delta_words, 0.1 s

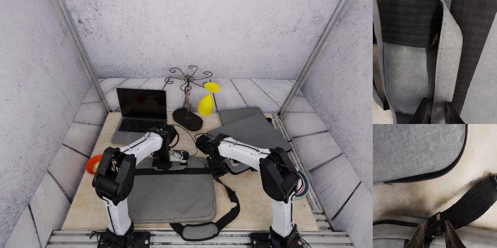R 156 816 408, 16 99 1, 27 -3 -96, 22. L -93 810 438, 6 100 0, 13 -1 -99, 18. Camera 876, 1 75 66, 100 -1 0

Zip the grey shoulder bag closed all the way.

R right 1 up 24 away 5 tipaway 1 ccw 2 open 3 L right 1 down 2 near 4 cw 1 close 13
